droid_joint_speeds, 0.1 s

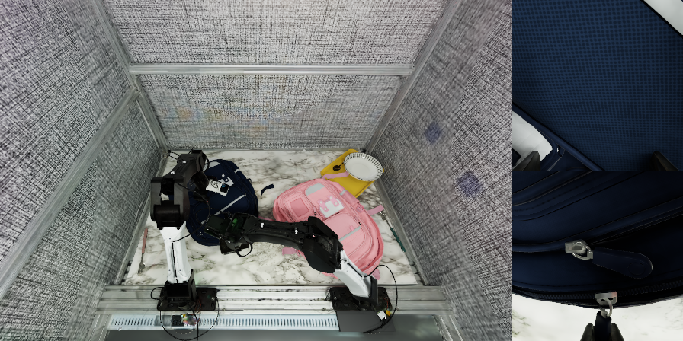R joints 70 133 110 -57 3 55, 174 157 42, 12 16 -98, 25 -96 -12, 10. L joints 1 126 98 -63 12 104, 415 275 43, -1 -21 -98, -97 22 -4, 76. Camera -127 65 886, 64 0 -77, 0 -100 0

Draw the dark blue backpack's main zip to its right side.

[-0.26, -0.43, -0.71, 0.35, -0.08, -0.74, 1.00, -0.01, 0.00, 0.00, 0.00, 0.00, -0.01, 0.17]
